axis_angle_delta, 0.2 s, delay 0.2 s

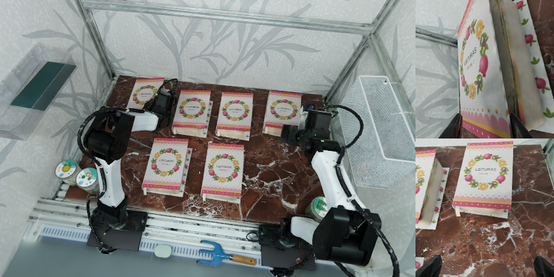R 341 -321 188, 70 -3 -72, -5 -100 0, 93. L 478 283 91, 69 52 -51, -10 -62 -78, 45. Camera -183 -19 918, 54 3 -84, 9 -100 2

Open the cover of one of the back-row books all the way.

right rotation: 0.06 1.00 -0.01 0.1
left position: 0.0 -0.2 -0.3; rotation: 0.60 -0.48 0.63 2.6; gripper: 4.4
